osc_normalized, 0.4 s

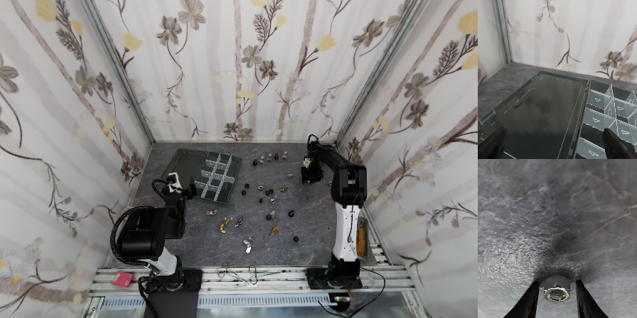R 448 -311 15, -4 0 -100, -3 -100 0, 35. L 377 323 132, 98 10 -16, 12 -98 12, 93. Camera -125 80 907, 63 -2 -77, -1 -100 2

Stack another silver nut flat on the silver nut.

[-0.004, -0.003, 0.256, -0.002, 0.005, 0.001, 0.25, 0.000, 0.000, 0.000, 0.000, 0.000, 0.000, -1.00]
